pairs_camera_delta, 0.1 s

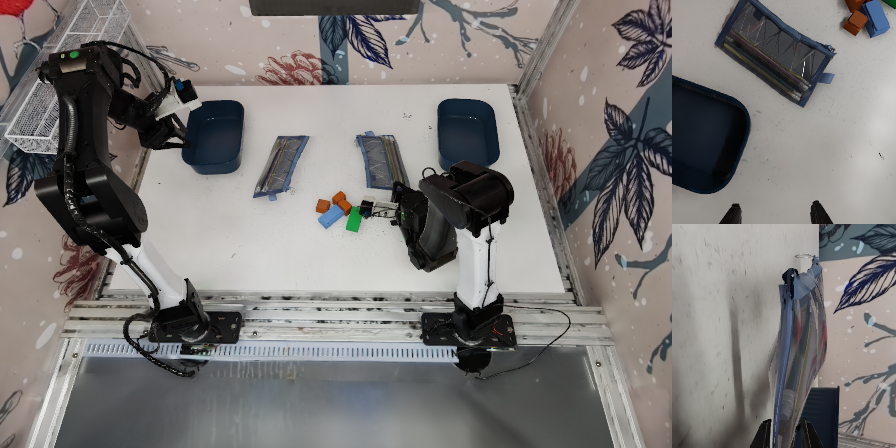R 163 -94 1003, -12 -69 72, 3 -72 -69, 15. L -330 -188 824, 47 20 86, 38 83 -40, 37. Camera 882, -2 -47 -88

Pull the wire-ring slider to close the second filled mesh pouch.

R: position x=-2 y=-3 z=+2 rotation rx=+0.4 ry=-1.0 rz=-0.8 grip=-15 | L: grip=-1
